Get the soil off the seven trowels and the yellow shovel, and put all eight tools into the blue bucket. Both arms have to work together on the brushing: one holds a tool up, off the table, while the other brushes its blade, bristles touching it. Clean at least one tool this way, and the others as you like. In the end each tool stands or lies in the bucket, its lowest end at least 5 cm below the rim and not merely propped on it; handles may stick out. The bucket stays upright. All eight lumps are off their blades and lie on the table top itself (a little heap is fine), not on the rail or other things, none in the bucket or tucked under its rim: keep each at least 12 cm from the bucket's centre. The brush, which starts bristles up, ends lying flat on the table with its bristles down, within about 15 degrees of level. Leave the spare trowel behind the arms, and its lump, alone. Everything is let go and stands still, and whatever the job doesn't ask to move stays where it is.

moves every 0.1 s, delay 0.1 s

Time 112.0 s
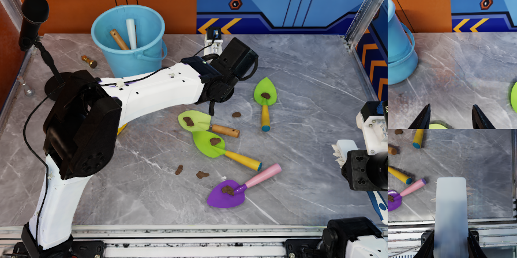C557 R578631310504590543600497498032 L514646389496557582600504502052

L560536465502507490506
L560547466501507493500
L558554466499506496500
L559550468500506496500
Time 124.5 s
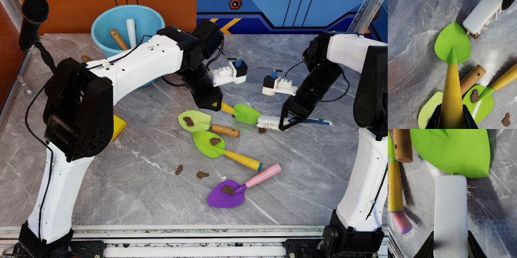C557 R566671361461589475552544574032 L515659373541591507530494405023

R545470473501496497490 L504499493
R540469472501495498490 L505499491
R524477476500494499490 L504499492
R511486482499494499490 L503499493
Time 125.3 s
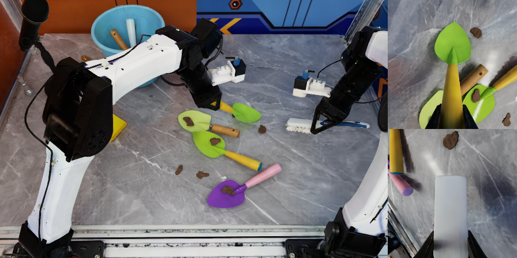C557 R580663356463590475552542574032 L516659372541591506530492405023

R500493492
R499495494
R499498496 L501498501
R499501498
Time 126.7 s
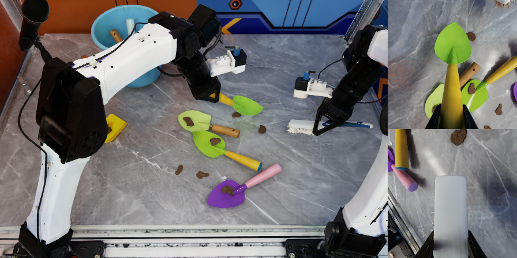C557 R580661353464590475551542576032 L512643373541590513528501404023

L443444534530505520490
L441450534529505524490
L440452532527504524490
L439451530526503524490
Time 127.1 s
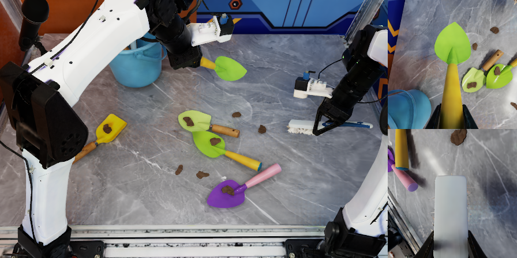C557 R580661353464590475551542576032 L498622383531587539521533408023

L437448525524502522490
L437444522524502519490
L435446521523502521490
L432449521523502523490
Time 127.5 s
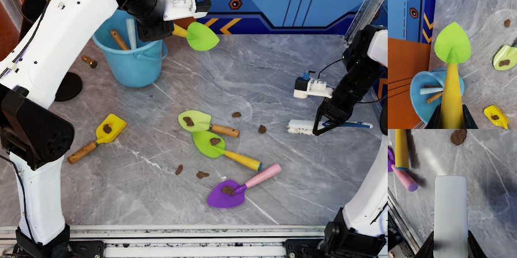C557 R580661353464590475551542576032 L481604389520579558512557419023

L430457525522503530490
L426464527521503535490
L433478530516504538490
L440489531512505538490
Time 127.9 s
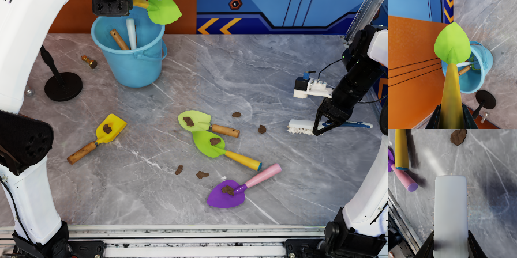C557 R580661354464590475551542576032 L459590394503568573492573432023

L456516531503508537490
L468537531495510535490
L483559530487512531490
L495574531481514528490
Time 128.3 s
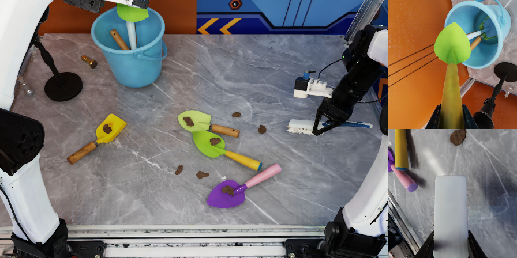C557 R580661354464590475551541576032 L449594399490567573463566435023

L501586531477514524490
L502591528475513522490
L500572519480511517490
L499552513485509513490
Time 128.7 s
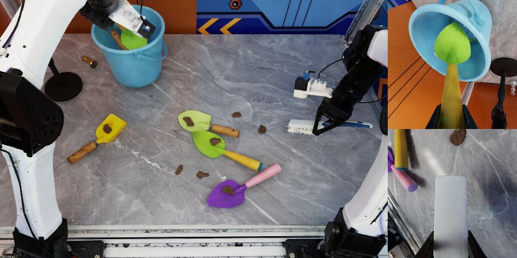C557 R580661354464590475551541576032 L451618407485580558443541429023

L497533509490506509490
L497526508492504507490
L496524506493502506490
L495526504493501505490
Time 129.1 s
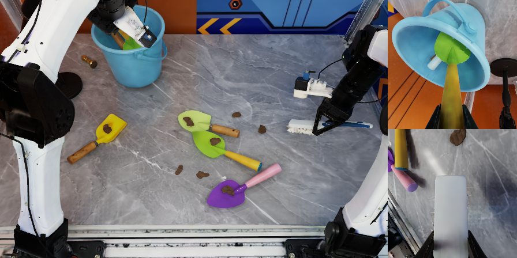C557 R580661354464590475551541576032 L451621408485582556437536431023

L494525504494500505490
L494524504495500505490
L494524504495499505490
L494524504495499505490
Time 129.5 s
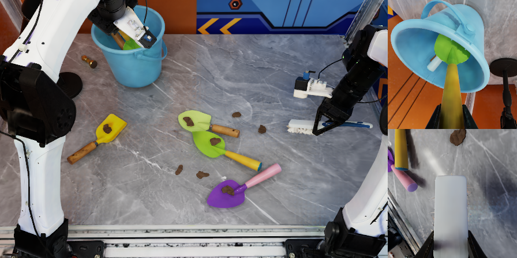C557 R580661354464590475551541576032 L451621408485582555436535431023

L495522504495499504490
L495519504496499503490
L495510502498499502490
L496502500
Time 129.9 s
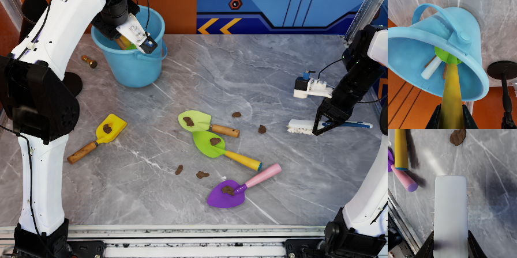C557 R580661354464590475551541576032 L451628409483585550436529429023

L498496501
L500494501
L500494500
L501494500
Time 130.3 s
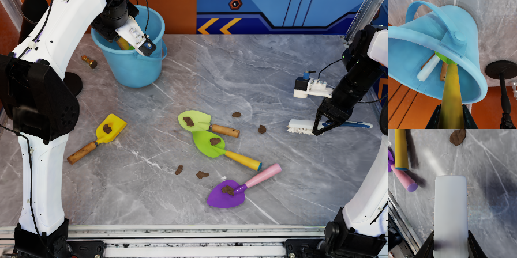C557 R580661354464590475551541576032 L450628409482585550436529429023

L500494500
L500494500
L500495500
L500495500
L500495500
L500495500
L500495500
L500495500
L500496499
L500497499
L500498499
L500498499
L500498499500500500516
L500498499500500500516
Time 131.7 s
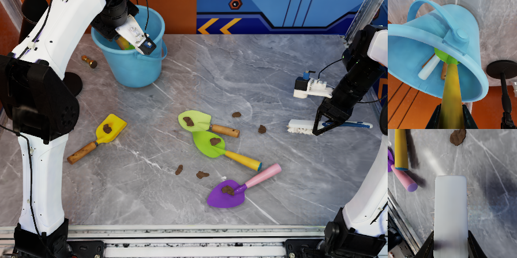C557 R580661354464590475551541576032 L450628409482584551436529429024

L500499499500500500514
hold
L500502499
L500504500
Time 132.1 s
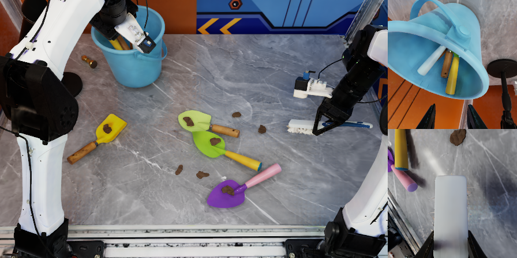C557 R580661354464590475551541576032 L450626409483584552436530430038

L500504500
L500504500
L501497498501500500500
L502489496503500499500
L503474491507500497500
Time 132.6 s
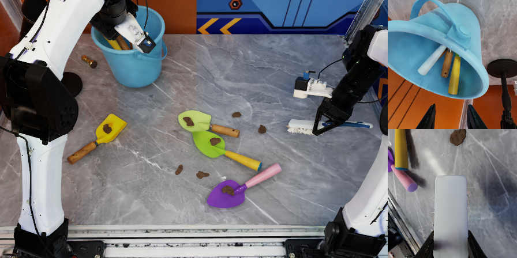C557 R580661354464590475551541576032 L450626409483583552436531430038

L505460487511500495500
L502466479510497490500
L498479474508494484500
L493507467501491477500
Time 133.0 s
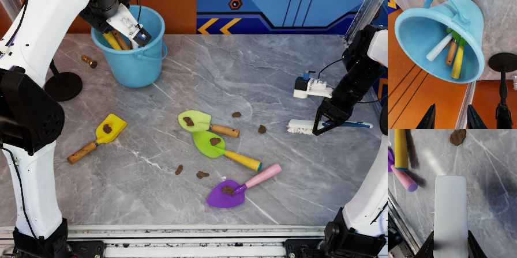C557 R580661354464590475551541576032 L448614402486579560439541432038

L491525466496489471500
L486538465492484466500
L487543463491482463500
L491543461491480461500
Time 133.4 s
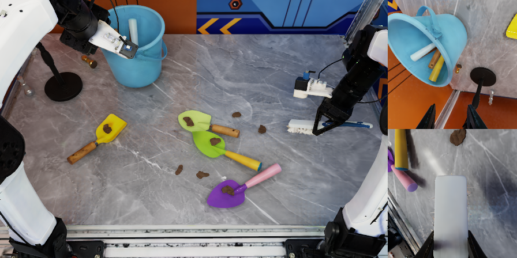C557 R580661354464590475551541576032 L440624387499585552463548421038

L493540460491479460500
L495536463492478460507
L495536464492477461507
L496536465491477461508
